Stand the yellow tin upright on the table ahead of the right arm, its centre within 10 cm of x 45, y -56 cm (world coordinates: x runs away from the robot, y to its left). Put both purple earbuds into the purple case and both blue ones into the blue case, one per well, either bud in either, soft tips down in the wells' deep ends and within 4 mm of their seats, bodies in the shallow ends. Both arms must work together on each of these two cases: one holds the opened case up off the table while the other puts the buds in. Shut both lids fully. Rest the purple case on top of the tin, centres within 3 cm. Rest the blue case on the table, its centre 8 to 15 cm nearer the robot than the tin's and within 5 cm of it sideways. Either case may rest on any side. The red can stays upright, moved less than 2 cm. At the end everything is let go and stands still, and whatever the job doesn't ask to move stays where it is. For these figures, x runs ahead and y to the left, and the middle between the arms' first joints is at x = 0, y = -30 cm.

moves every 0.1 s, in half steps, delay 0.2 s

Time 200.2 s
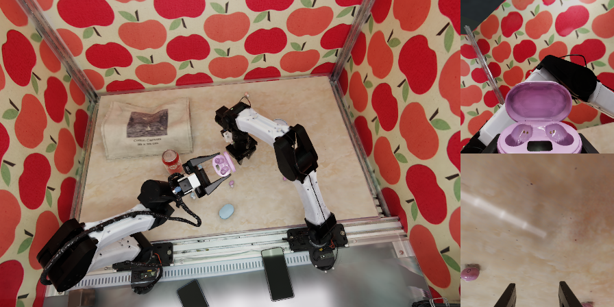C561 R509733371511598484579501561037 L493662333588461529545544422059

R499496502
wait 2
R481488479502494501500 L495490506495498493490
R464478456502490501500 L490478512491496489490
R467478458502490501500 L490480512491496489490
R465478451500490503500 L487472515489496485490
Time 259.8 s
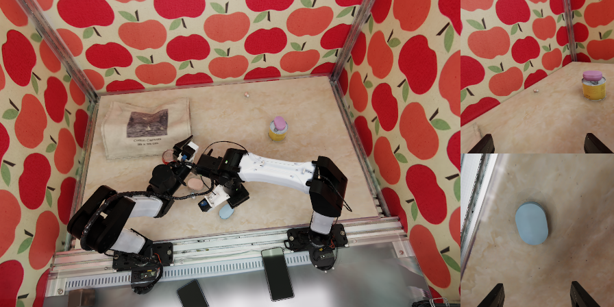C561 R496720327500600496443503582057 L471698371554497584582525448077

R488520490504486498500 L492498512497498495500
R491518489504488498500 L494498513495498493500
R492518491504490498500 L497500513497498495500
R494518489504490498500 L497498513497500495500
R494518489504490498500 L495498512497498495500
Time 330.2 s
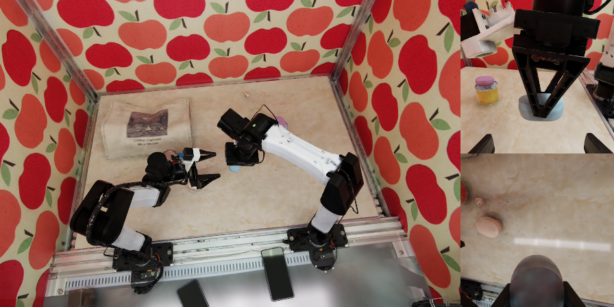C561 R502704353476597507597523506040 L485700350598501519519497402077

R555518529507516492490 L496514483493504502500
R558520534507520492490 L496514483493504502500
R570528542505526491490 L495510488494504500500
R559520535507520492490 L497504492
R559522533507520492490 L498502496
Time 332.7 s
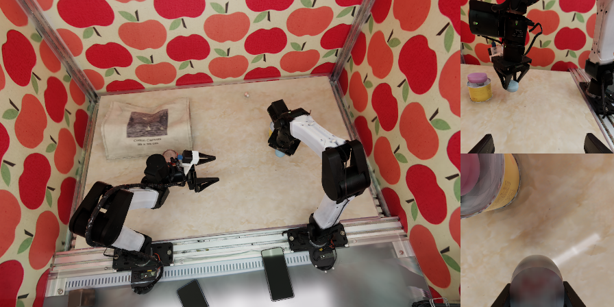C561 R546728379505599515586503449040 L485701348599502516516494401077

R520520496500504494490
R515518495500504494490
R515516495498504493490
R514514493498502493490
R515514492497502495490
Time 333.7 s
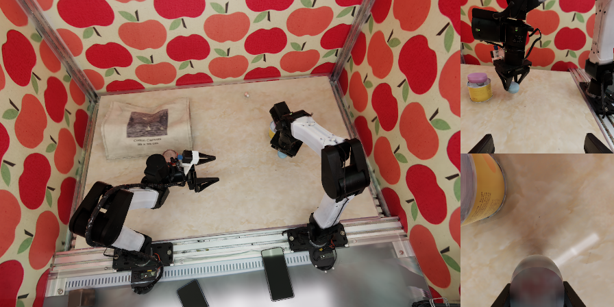C561 R550731380508599515584501446040 L485701348599502516516494401077

hold
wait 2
R500512497
R500522497501500498490
R501528498
R499528502
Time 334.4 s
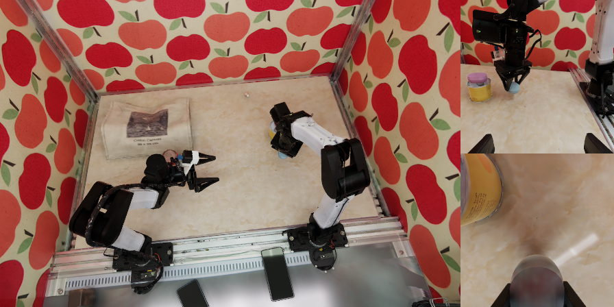C561 R550731380509599515584501446040 L485701348599502516516494401077

R496516507
R495512509
R495512506
R496510505
R496512502
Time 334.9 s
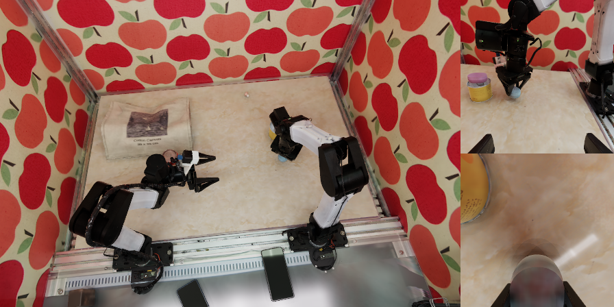C561 R551736379510599514584500446040 L485701348599502516516494401077

R495512503
R496512502
R496512502
R496508502
R497504503
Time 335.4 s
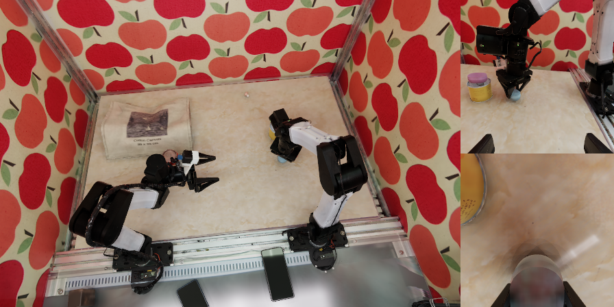C561 R551739379510598515584500446040 L485701348599502516516494401077

R496500502
hold
hold
hold
R497500500500500500518
R500500500500500500518
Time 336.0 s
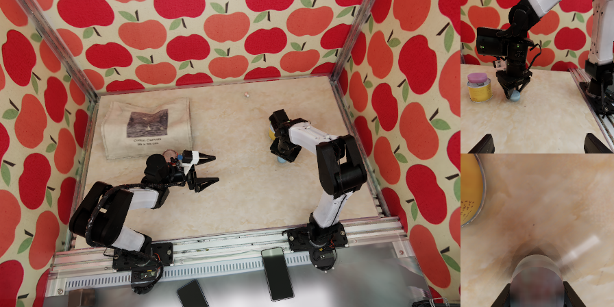C561 R551740379509598515584500446040 L485701348599502516516494401077

R500500500500500500514
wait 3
R500474500
R500448500
R503426484
R509408468
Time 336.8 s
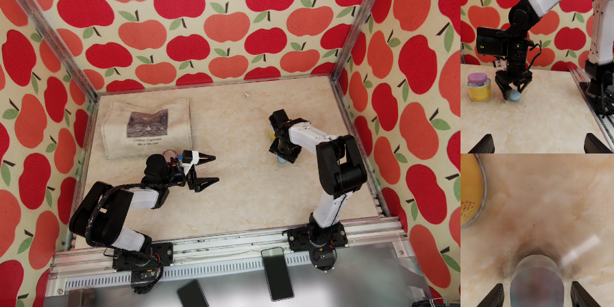C561 R551740379510598515584500446058 L485701348599502516516494401077

R516408448
R517416438
R512446450
R509474463
R505492476494498498500
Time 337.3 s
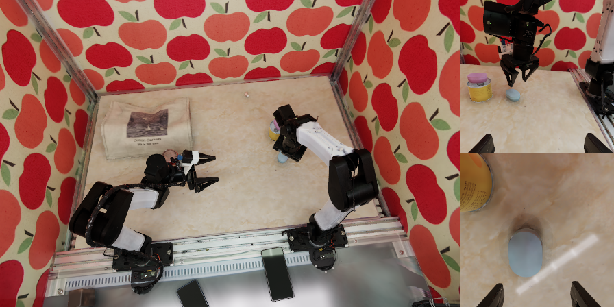C561 R552726374509598518584503445058 L485701348599502516516494401077

R502494483
R500492487
R499492489
R499492492
R500492494
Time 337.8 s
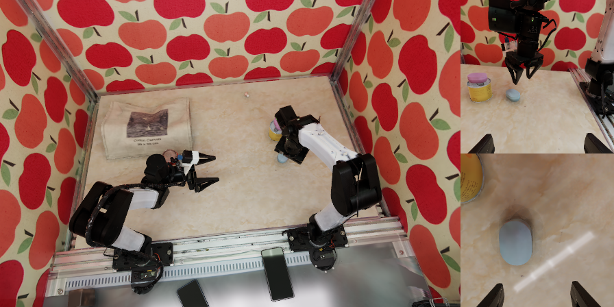C561 R553725371510598515584500445058 L485701348599502516516494401077

R500494497
R500496500
hold
hold
hold
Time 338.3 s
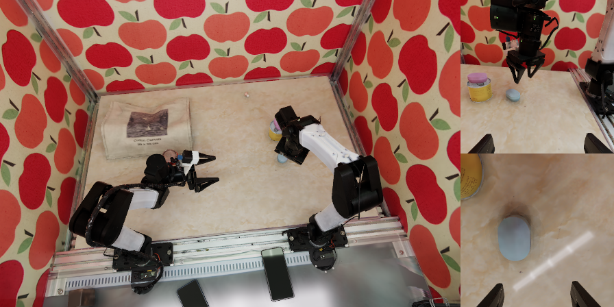C561 R553724370509598516584501446058 L485701348599502516516494401077

hold
hold
hold
hold
hold
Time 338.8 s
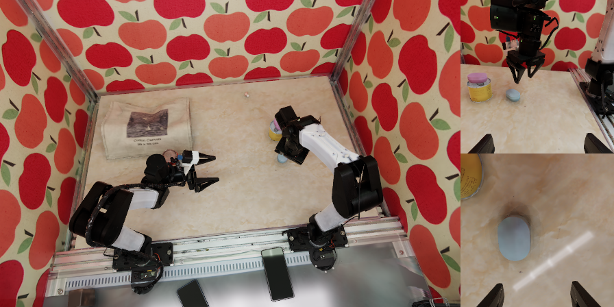C561 R553724370509598516584501446058 L485701348599502516516494401077

hold
hold
hold
hold
hold
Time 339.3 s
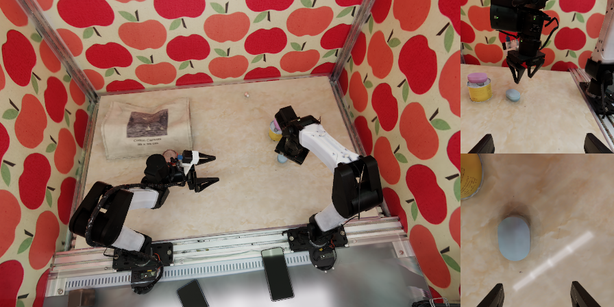C561 R553724370509598516584501446058 L485701348599502516516494401077

done
